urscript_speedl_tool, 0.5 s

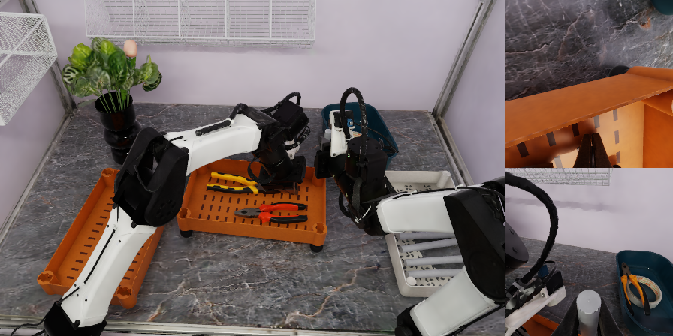R 167 588 653, -22 15 96, 98 0 22, 15. L 103 713 616, 39 91 10, 90 -36 -26, 0. Camera 768, 0 72 69, 100 -1 0

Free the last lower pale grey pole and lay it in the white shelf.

speedl(in_tool([-0.001, -0.001, -0.016, 1.03, 0.00, -0.12]), a=5) # right
rq_move(255) # right
speedl(in_tool([0.000, 0.000, -0.001, 0.00, 0.01, 0.00]), a=5) # left
rq_move(255) # left
